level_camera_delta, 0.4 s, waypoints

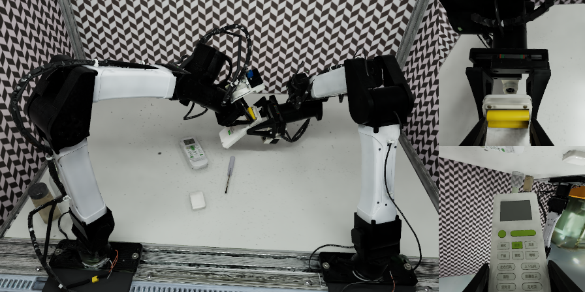R 79 543 720, -97 16 -19, 22 22 -95, 54. L 72 505 708, 72 61 32, 23 22 -95, 42. Camera 707, 0 66 75, 100 0 0

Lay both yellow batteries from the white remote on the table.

R502500502500501500458 L493539405478496544494
